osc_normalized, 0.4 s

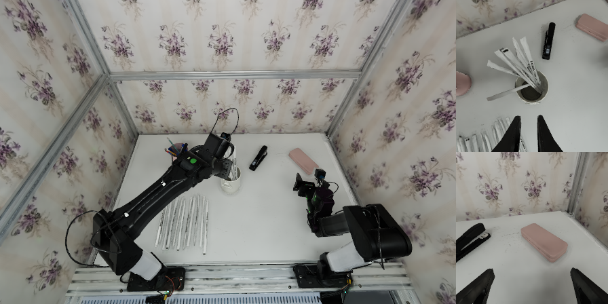R 364 -314 118, 98 -13 -17, -14 -99 -4, 84. L 336 61 254, 59 -29 -75, -42 -91 2, 17. Camera -126 51 877, 65 -1 -76, -2 -100 0

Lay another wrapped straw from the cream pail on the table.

[0.000, 0.000, 0.000, 0.000, 0.000, 0.000, -1.00, 0.324, -0.211, -0.210, -0.114, -0.166, 0.438, 0.58]
